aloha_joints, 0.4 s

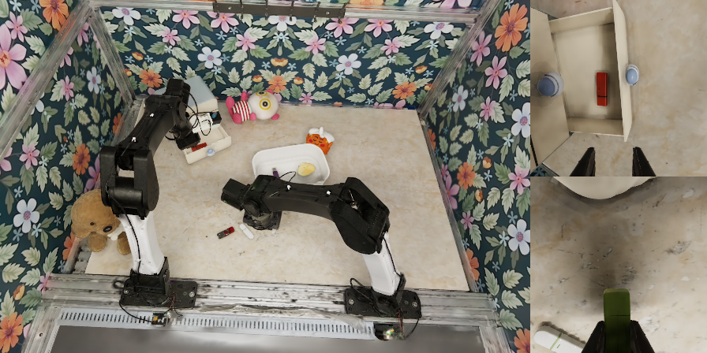R joints 63 118 88 -58 15 74, 218 25 39, 23 -10 -97, -19 -98 6, 18. L joints -3 110 94 -54 4 60, 447 270 129, 33 -7 -94, -86 -44 -26, 30. Camera -197 30 944, 54 0 -84, 4 -100 2
[-0.053, 1.921, 1.641, -0.934, 0.074, 1.043, 0.32, 1.104, 2.063, 1.543, -1.010, 0.264, 1.291, 0.19]

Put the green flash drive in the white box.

[-0.139, 1.693, 1.366, -0.959, 0.114, 0.947, 0.38, 0.966, 1.976, 1.710, -1.149, 0.227, 1.003, 0.03]
